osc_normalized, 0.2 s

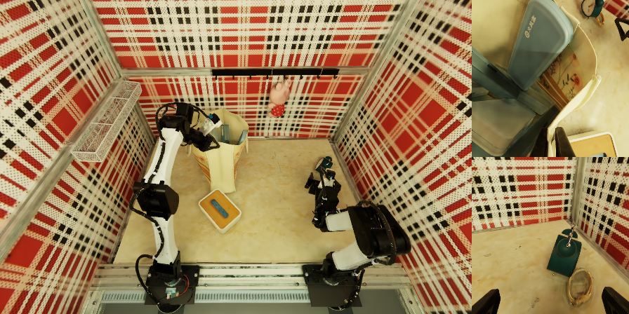R 376 -346 128, 94 -31 -15, -31 -95 1, 89. L 441 142 285, 25 -67 -70, -81 -54 23, 5. Camera -118 57 886, 63 0 -77, 0 -100 -1

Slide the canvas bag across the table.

[0.000, 0.000, 0.000, 0.000, 0.000, 0.000, -1.00, -0.004, -0.005, 0.002, -0.012, 0.000, -0.010, 1.00]
